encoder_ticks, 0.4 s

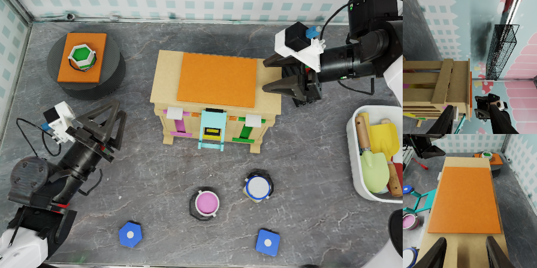R joints 6 115 112 -69 -58 -72, 415 -120 250, 9 86 -50, 100 -8 4, 50. L joints -13 66 19 47 17 -90, 341 177 220, 87 -49 0, 1 0 100, 41. Camera 122 1 729, 33 2 -94, 3 -100 -1
2119,3355,3320,1261,1389,1231,50,1898,2804,2266,2588,2240,1029,41

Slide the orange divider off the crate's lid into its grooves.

2120,3361,3320,1254,1382,1236,50,1894,2803,2262,2589,2236,1030,40
